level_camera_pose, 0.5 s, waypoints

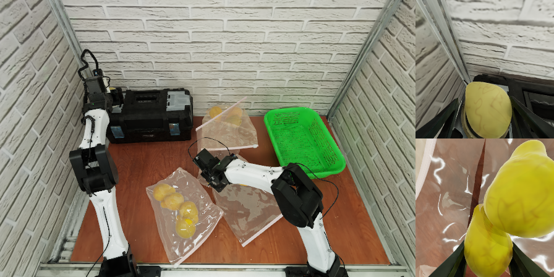R 27 853 482, -5 90 44, 73 33 -59, 55. L -428 662 786, -23 45 86, 97 0 26, 84. Camera 887, 0 77 63, 100 0 0
R507713371495590544573533441055 L393666446477545586597500526084

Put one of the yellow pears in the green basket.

R509697367497591541574530440047 L395655440477545586597500526084
